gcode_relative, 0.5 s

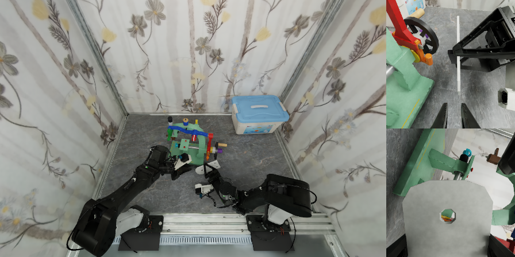R 231 -21 118, 89 43 -15, -1 35 94, 83. L 223 82 150, 21 -85 -48, -97 -23 -2, 17. Camera -126 60 897, 63 0 -78, 0 -100 0

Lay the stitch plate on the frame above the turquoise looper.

T1 G91 G1 X0.8 Y4.5 Z1.2 A-0.6 B-1.2 C0.8 S69.9
T2 G91 G1 X1.3 Y0.5 Z-0.7 A0.2 B-0.1 C0.4 S16.0
